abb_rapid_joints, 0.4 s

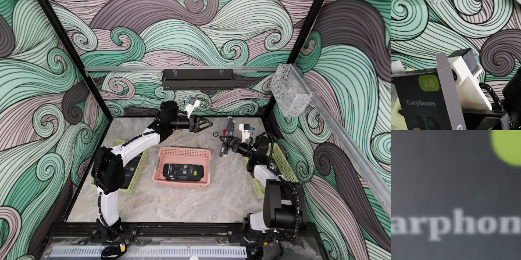R joints -6 83 37 38 -58 45, 372 -203 226, 61 79 -7, 46 -42 -78, 70. L joints -33 116 99 8 51 -30, 393 -119 321, 9 -99 -9, -79 -13 59, 84. Camera -133 -66 883, 65 1 -76, 0 -100 -1
T_ROB_R: MoveAbsJ [-6.5,82.7,36.6,37.6,-58.2,44.7], vmax, fine, tool0;
T_ROB_R: g_MoveTo 70.0;
T_ROB_L: MoveAbsJ [-33.3,115.8,99.3,7.6,50.7,-30.2], vmax, fine, tool0;
T_ROB_L: g_MoveTo 83.6;

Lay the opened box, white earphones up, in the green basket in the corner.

T_ROB_R: MoveAbsJ [-13.4,85.1,57.9,-7.8,-43.3,17.3], vmax, fine, tool0;
T_ROB_R: g_MoveTo 66.0;
T_ROB_L: MoveAbsJ [-35.4,118.2,110.4,-31.1,33.9,2.9], vmax, fine, tool0;
T_ROB_L: g_MoveTo 84.1;
